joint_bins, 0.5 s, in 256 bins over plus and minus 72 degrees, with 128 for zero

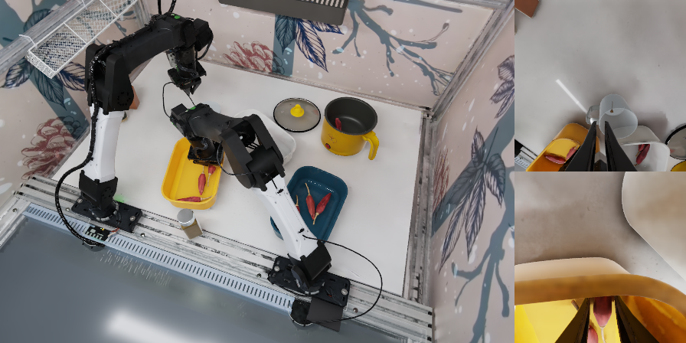R joints 60 135 108 -60 11 50, 259 84 18, 19 -5 -98, 17 -98 8, 33. L joints -15 125 119 -82 -9 -67, 426 224 139, 8 14 -99, 80 -60 -2, 12. Camera -252 -246 842, 53 18 -83, 33 -94 0

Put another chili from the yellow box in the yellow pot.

128 128 128 128 128 128 92 128 128 128 128 128 128 32
